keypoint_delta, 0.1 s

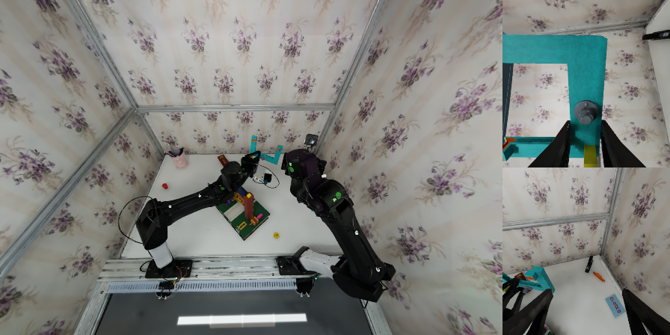R 187 418 404, 28 28 92, 96 0 -29, 83. L 31 530 520, 56 -5 82, -6 99 10, 33. Camera 883, 0 76 65, 100 0 0

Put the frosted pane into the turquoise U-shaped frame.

R520510484483544482495518500 L452478473522466482516531489
